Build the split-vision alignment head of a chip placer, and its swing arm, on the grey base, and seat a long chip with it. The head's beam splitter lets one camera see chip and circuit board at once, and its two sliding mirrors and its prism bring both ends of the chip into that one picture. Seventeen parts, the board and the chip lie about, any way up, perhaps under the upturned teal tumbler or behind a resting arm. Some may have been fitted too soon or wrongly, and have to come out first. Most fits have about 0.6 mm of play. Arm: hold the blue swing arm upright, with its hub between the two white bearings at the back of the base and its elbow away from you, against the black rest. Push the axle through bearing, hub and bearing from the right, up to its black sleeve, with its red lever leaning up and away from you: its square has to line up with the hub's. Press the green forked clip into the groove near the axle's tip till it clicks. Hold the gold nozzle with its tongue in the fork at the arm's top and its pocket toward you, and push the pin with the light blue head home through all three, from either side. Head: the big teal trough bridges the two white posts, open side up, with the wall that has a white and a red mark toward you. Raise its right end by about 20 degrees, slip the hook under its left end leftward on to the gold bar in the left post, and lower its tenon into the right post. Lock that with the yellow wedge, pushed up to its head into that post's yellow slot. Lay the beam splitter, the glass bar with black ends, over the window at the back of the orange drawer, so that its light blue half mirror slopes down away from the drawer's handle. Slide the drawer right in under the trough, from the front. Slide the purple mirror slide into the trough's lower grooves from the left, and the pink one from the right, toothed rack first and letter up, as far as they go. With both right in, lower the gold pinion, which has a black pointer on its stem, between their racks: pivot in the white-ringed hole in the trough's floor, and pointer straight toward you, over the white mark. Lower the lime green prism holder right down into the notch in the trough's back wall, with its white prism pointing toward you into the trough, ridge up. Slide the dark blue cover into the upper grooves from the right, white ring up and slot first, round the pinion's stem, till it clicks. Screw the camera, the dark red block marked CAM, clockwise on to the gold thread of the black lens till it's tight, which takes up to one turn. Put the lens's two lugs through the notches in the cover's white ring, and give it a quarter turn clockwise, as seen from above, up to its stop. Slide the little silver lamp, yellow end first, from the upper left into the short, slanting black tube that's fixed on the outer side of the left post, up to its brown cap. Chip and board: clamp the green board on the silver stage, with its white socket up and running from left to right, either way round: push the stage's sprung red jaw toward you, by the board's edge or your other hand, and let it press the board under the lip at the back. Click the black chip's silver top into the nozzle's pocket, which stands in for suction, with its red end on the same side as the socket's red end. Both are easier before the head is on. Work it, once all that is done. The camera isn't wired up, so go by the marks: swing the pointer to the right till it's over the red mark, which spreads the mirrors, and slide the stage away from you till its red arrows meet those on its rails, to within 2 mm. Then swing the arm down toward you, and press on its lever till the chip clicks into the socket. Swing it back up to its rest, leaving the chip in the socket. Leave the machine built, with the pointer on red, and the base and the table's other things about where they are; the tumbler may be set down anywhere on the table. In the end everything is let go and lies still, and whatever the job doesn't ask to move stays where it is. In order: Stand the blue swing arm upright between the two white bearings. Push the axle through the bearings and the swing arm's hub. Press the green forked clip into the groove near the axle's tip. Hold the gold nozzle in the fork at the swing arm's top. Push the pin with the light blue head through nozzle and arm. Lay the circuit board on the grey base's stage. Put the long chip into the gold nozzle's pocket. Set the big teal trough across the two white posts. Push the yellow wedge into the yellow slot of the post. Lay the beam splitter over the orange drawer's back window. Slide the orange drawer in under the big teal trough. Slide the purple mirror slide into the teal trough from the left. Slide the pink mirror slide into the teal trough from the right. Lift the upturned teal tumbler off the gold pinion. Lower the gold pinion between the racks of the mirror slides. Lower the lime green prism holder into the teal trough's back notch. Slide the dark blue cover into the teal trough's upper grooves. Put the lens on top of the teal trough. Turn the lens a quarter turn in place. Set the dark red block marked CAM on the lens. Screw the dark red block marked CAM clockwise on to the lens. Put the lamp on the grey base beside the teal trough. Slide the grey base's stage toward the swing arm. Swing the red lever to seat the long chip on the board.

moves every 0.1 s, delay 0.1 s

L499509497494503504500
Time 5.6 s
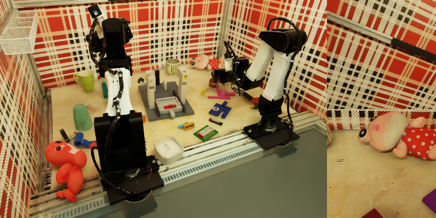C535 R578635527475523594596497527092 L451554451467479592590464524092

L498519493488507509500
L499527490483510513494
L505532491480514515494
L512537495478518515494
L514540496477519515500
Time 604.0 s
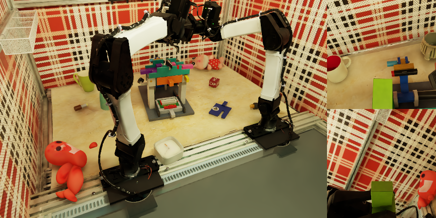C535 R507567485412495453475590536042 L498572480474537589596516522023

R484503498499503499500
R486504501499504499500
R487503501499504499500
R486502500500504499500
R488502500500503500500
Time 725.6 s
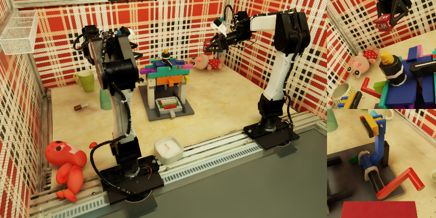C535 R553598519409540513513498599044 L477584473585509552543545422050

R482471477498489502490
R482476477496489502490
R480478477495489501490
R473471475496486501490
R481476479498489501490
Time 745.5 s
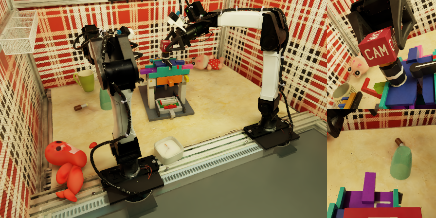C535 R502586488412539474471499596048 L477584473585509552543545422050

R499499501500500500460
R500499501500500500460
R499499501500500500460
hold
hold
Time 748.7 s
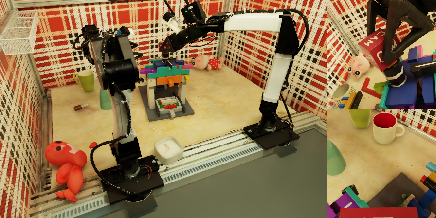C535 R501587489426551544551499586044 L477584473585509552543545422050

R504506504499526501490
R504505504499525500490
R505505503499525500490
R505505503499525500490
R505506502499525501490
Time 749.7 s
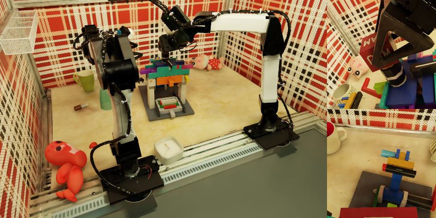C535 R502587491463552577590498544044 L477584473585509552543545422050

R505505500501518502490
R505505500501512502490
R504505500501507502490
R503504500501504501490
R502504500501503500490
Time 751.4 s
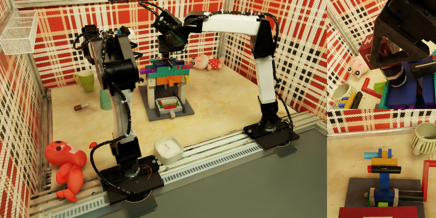C535 R503589491475550583596500529064 L477584473585509552543545422050

R499496500500500502512
R499490501501500504507
R499489501501500505500
R499489501501500505500
R499489500501500504500
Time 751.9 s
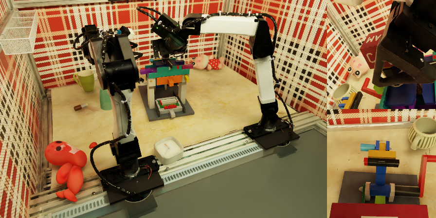C535 R503591491476552582595497530091 L477584473585509552543545422050

R500490500501500504500
R501489501501498504500
R502487502502495505500
R502488501502490504500
R500490499502485503500
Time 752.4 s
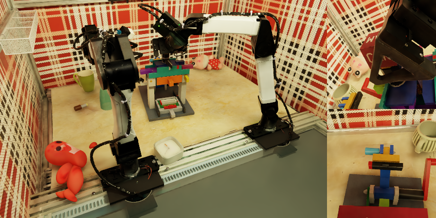C535 R503590490472550582595499533091 L477584473585509552543545422050

R498491499502480503500
R496492498502476503500
R494492497503474503500
R491489496503472504500
R489490495503471504500
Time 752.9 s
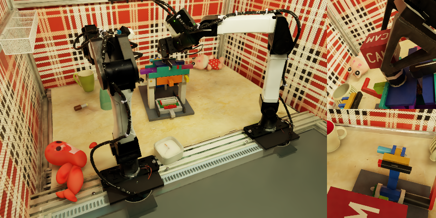C535 R506589490454549574584499553091 L477584473585509552543545422050

R489491494503471504500
R490492493503470504500
R491492492503470504500
R491492492503470504500
R491492491503469505500
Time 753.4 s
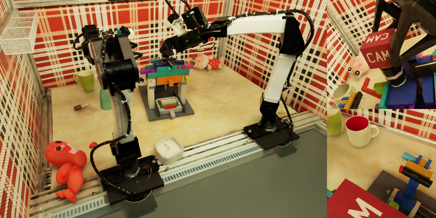C535 R506588491431547554562500579091 L477584473585509552543545422050

R491493490503469505500
R492494490503468505500
R492494489502468504500
R492494488502468504500
R492495487502468504500
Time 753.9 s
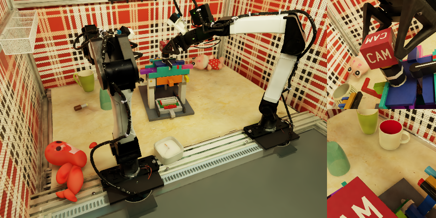C535 R506588492416544531534500594091 L477584473585509552543545422050

R490496487502468504500
R489498488501468504500
R490500489500468503500
R492502488499468502500
R493503487499468501500
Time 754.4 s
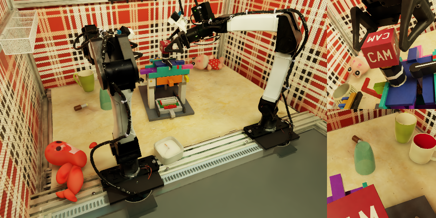C535 R504586491409541506505498600091 L477584473585509552543545422050

R495504486498471501500
R497505485498474500500
R499506486497480499500
R500505488497484499500
R501506491496489499500
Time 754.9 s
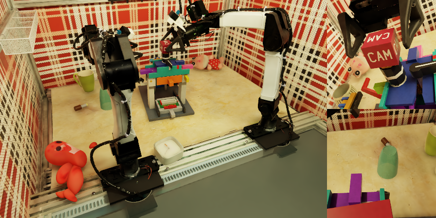C535 R502586489410540480477495597091 L477584473585509552543545422050

R501506493496492499500
R500506495495495499500
R499505497496496499500
R499505498496497499500
R499505499496498499500
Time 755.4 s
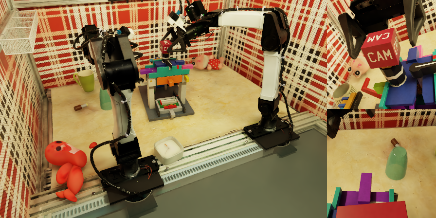C535 R502586488411539476472496596091 L477584473585509552543545422050

R500503499497499499500
hold
hold
hold
hold
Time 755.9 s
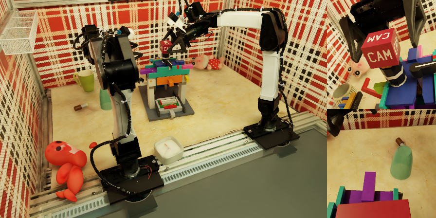C535 R502587488412539473470499595091 L477584473585509552543545422050

hold
R500500501500500500460
R500500500500500500460
R500500500500500500460
R500501500500500500460
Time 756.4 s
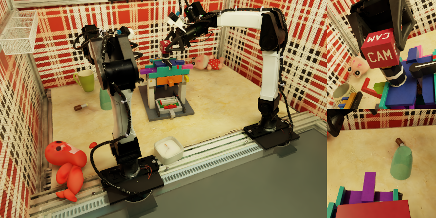C535 R502587488412539473470499595048 L477584473585509552543545422050

R500501500500500500460
R500500500500500500460
R500500500500500500460
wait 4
R499503499498502499490
R499504498496504497490
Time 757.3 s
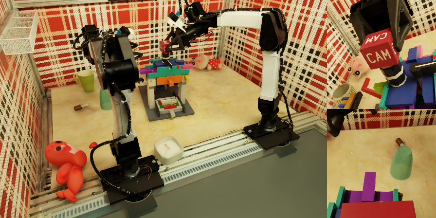C535 R502587488412539473470499595044 L477584473585509552543545422050

R499505499496509498490
R499505500498515498490
R501505501499520498490
R500505501499522497490
R500506503498523498490
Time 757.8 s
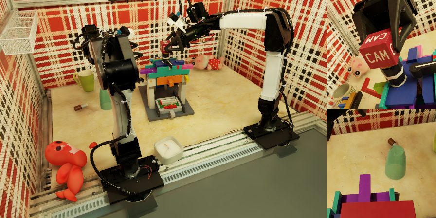C535 R502587488409538482482502598044 L477584473585509552543545422050

R500506503498524498490
R501506503498524498490
R501506503498524498490
R502507503498524498490
R503507503498525498490
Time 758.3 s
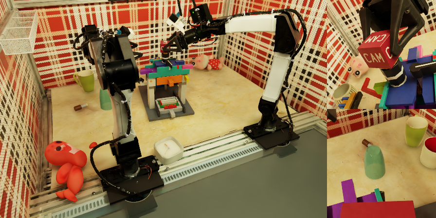C535 R502587488408539505507502600044 L477584473585509552543545422050

R503507503498525498490
R503507503498525498490
R504507503499524499490
R504507503499524499490
R505507503499524500490
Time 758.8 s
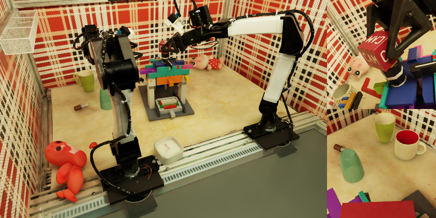C535 R502587489413540530533502594044 L477584473585509552543545422050

R505507503499524500490
R505507503499524500490
R505507503499524500490
R505506503499524500490
R504506503499524500490
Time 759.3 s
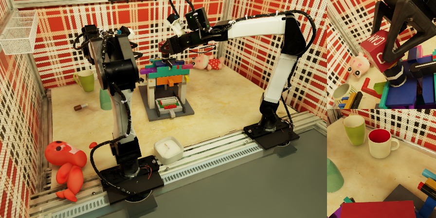C535 R502587489424540551556502583044 L477584473585509552543545422050

R504506503499524499490
R504506503499524499490
R505506503499524499490
R505506502499524500490
R505506502499524500490
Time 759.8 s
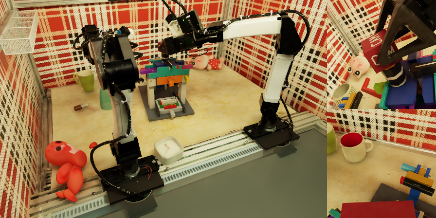C535 R502587490441540571578502563044 L477584473585509552543545422050

R505505502500524500490
R505505502500523500490
R505505501500523500490
R505505501500523501490
R505505501500523501490
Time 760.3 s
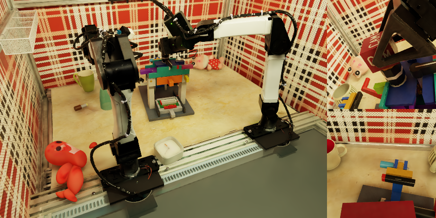C535 R502587490462541583591501541044 L477584473585509552543545422050

R504505500500517502490
R504505500501511502490
R504505499501506502490
R502505499501504501490
R502505499501503500490
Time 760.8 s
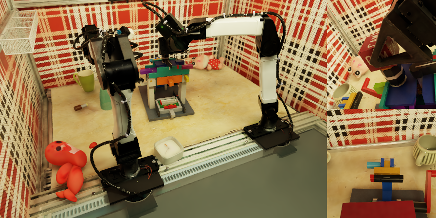C535 R503587491472541587595503530044 L477584473585509552543545422050

R502505499502503499490
R501505499502502498490
R501504499
R501504499
R501504500
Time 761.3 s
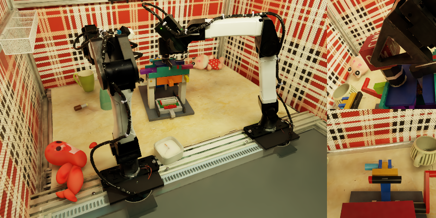C535 R503587490474539588596503527044 L477584473585509552543545422050

R501504500
R501504500
R501504500
R500504500
R501504500499500498540
R500504500499500498540
R500503500499500499540
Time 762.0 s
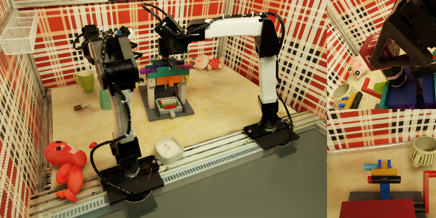C535 R503589490475539588596502527064 L477584473585509552543545422050

R500495500500500502511
R501487500501500505507
R501486501501500505500
R501486501501500505500
R501487500501500505500
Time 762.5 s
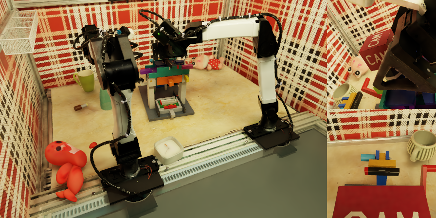C535 R503592490476541588596498527091 L477584473585509552543545422050

R502487500501500505500
R502486501501498505500
R502489502501495504500
R500494502501489502500
R497498500501484500500
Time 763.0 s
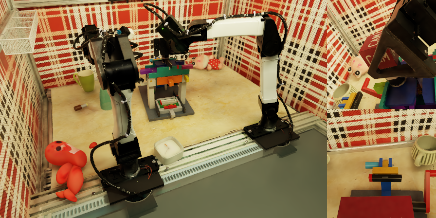C535 R504588490471539587595504530091 L477584473585509552543545422050

R496498500501480499500
R493496499501476499500
R492496498502473500500
R491496497502472500500
R490496496502471500500
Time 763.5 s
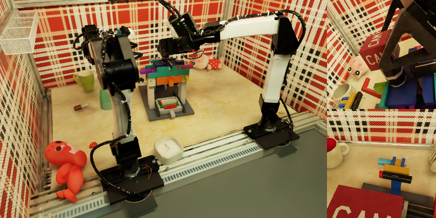C535 R506588490452540578586503551091 L477584473585509552543545422050

R488495494502470500500
R488497493502470499500
R489498493503469499500
R489499492503469499500
R490500492503469500500
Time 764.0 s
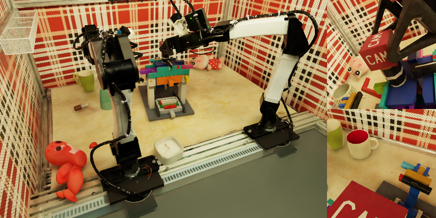C535 R506587490430540560566502575091 L477584473585509552543545422050

R490500491503468500500
R490500490502468500500
R490499489502468500500
R490499488502467501500
R490499489502467501500
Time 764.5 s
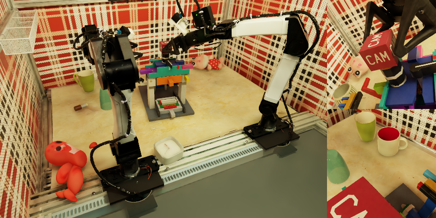C535 R506587491414540533536501593091 L477584473585509552543545422050

R489500490502467500500
R488504490502467499500
R489507488501467498500
R491509488500468498500
R492509488500468498500
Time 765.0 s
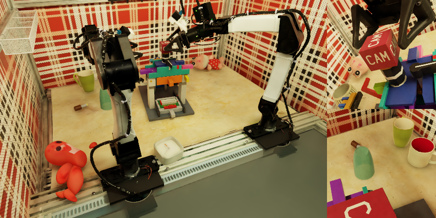C535 R504585491408538504504498600091 L477584473585509552543545422050

R494509488499471498500
R496510489498474498500
R498511489498480498500
R499511491497484498500
R500510492497489498500
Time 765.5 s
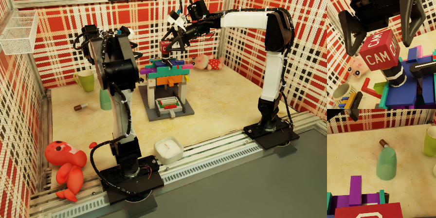C535 R502585489410539482479496598091 L477584473585509552543545422050

R499509496496492498500
R499509498496495498500
R498508499496496499500
R498509500497497499500
R498508500497497499500
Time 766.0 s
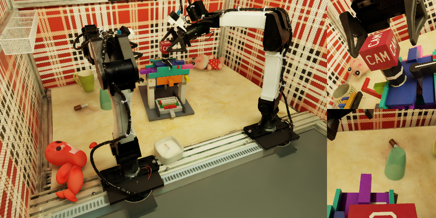C535 R502586488411539477474497597091 L477584473585509552543545422050

R499505500
hold
hold
R500498500
hold
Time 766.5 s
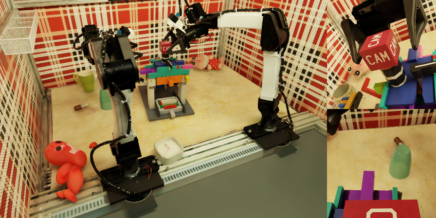C535 R502588488412539474472500596091 L477584473585509552543545422050

hold
hold
hold
R500500500500501500460
R500500501500501500460
R500500501500501500460
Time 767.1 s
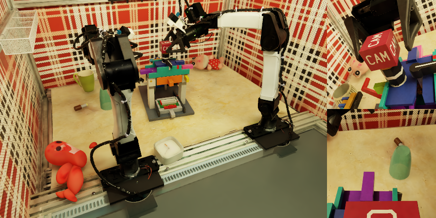C535 R502588488412539474472499596052 L477584473585509552543545422050

R500500501500501500460
R500500500500500500460
R500500500500500500460
R500500500501500500460
hold
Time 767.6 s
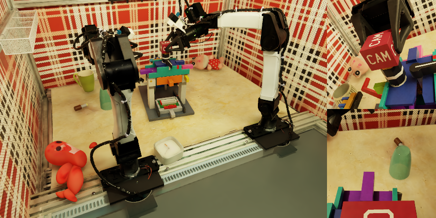C535 R502588488412539474472499596044 L477584473585509552543545422050

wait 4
R499501499499502500490
R499503498498503500490
R499503498498508500490
R500503499499514500490
R499503500499518499490
R499504501498519499490
R498504502497520499490
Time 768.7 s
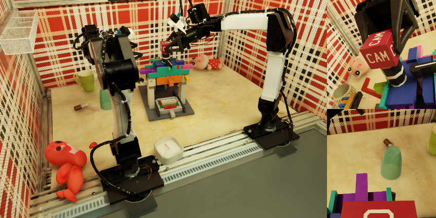C535 R502588488408538487486498599044 L477584473585509552543545422050

R499504502497520499490
R499504502497520499490
R499504502498520499490
R499504502498521499490
R499504502497522499490
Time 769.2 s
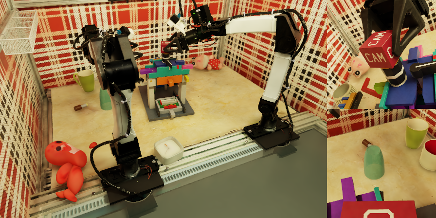C535 R502587488407538504504498600044 L477584473585509552543545422050

R499504502496523500490
R500505503495525500490
R501505503495526500490
R501505503494528500490
R502505504493529500490
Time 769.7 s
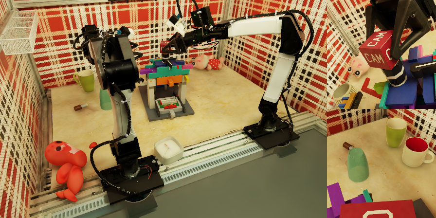C535 R502587488410537522522495597046 L477584473585509552543545422050

R502505504493531501490
R503505504493531502490
R504505504493532502460
R504505503493527503460
R504505503493522503460
